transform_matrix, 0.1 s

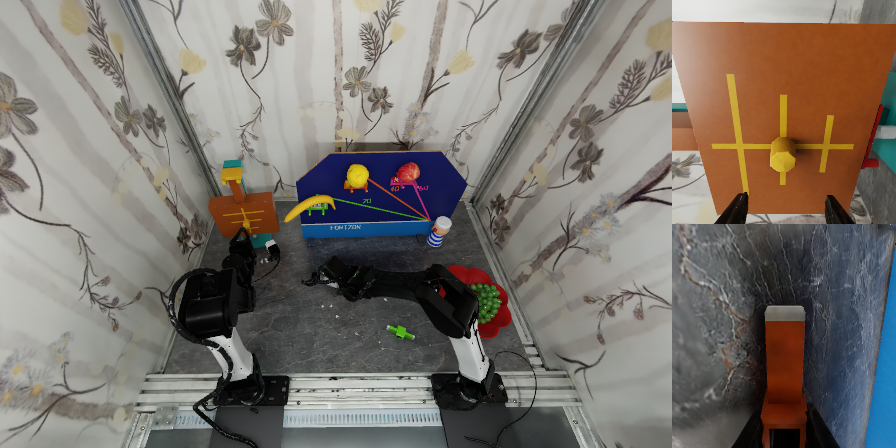R 350 37 28, 60 5 -80, 80 -10 59, 26. L 436 379 156, 99 14 -2, -2 -1 -100, 52. Camera -119 86 912, 63 -2 -78, -1 -100 1
right matrix: 0.054 0.798 0.600 0.350 0.994 -0.102 0.046 0.037 0.098 0.594 -0.798 0.028; gripper: 0.026
left matrix: 0.145 -0.024 0.989 0.436 -0.989 -0.006 0.145 0.379 0.003 -1.000 -0.025 0.156; gripper: 0.052

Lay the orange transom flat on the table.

right matrix: 0.061 0.647 0.760 0.377 0.993 -0.116 0.019 0.032 0.101 0.754 -0.650 0.041; gripper: 0.000
left matrix: 0.145 -0.023 0.989 0.436 -0.989 -0.006 0.145 0.379 0.003 -1.000 -0.024 0.156
